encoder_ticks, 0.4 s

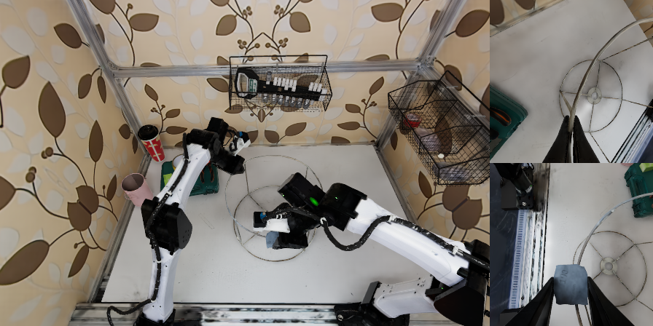R joints 46 78 75 -61 -18 -35, 178 -42 225, 6 51 -86, 100 -8 3, 44. L joints -24 132 138 -74 23 15, 454 36 201, 17 -51 -85, -71 -66 25, 4. Camera -107 42 879, 66 -3 -75, -9 -100 -4
2575,2933,2905,1350,1843,1653,44,1776,3553,3622,1210,2314,2215,4

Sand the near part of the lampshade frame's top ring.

2525,2910,2889,1302,1806,1557,0,1776,3565,3636,1195,2323,2211,0
